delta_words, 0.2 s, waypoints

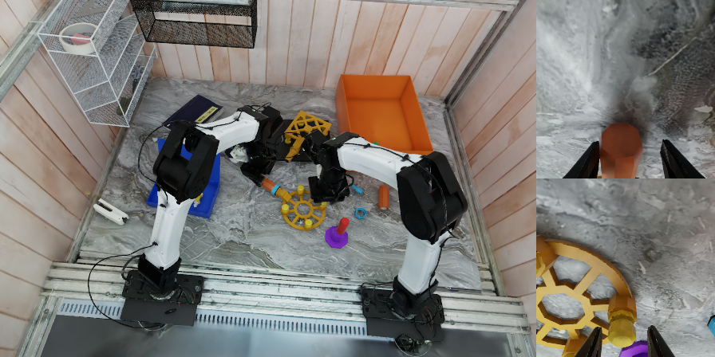R 173 850 441, 2 100 -4, 100 -1 8, 37. L -6 869 533, 13 99 -8, 52 0 85, 47. Camera 894, 1 85 52, 100 -1 0

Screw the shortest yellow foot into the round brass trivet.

R left 5 up 3 away 13 tipaway 3 ccw 1 tipleft 1 open 1 L right 10 up 23 near 10 tipaway 1 cw 3 tipleft 2 open 1
